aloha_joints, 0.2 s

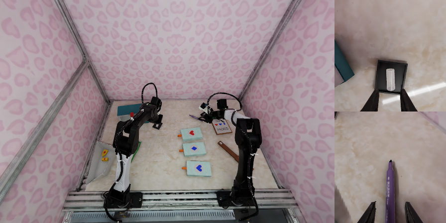R joints 0 131 95 -23 -41 -48, 531 -197 45, 39 66 -65, 86 -51 -1, 39. L joints -19 126 103 -47 0 -2, 481 140 60, 31 -10 -94, -30 -96 0, 29. Camera -112 66 893, 64 0 -77, -1 -100 0
[-0.334, 2.200, 1.806, -0.826, -0.001, -0.028, 0.32, -0.007, 2.281, 1.656, -0.404, -0.720, -0.833, 0.42]

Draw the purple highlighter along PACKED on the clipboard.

[-0.335, 2.201, 1.808, -0.823, 0.001, -0.030, 0.33, -0.006, 2.291, 1.651, -0.387, -0.720, -0.830, 0.41]
